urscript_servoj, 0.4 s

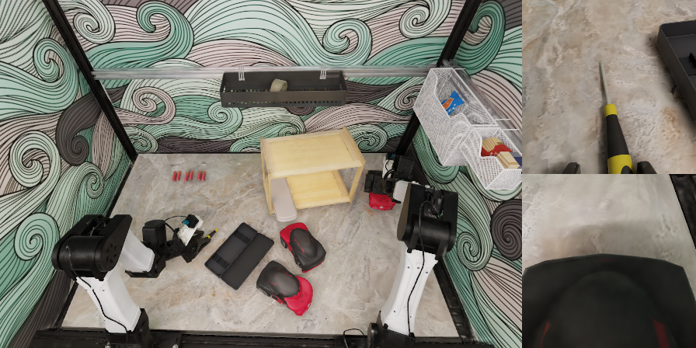R joints -17 126 82 -1 -6 -6, 542 -444 39, 69 -10 -72, -14 -99 0, 95. L joints -1 106 20 46 38 27, 326 197 14, 60 -62 -50, -72 -70 1, 36. Camera -128 -43 859, 66 5 -75, 3 -100 -4
servoj([-0.2904, 2.2060, 1.4323, -0.0255, -0.1033, -0.1018]) # right
rq_move(2) # right
servoj([-0.0103, 1.8470, 0.3415, 0.8078, 0.6645, 0.4706]) # left
rq_move(158) # left

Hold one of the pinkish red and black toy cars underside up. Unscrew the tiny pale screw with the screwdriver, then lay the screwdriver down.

servoj([-0.2875, 2.2059, 1.4302, -0.0235, -0.1042, -0.1020]) # right
rq_move(63) # right
rq_move(255) # left
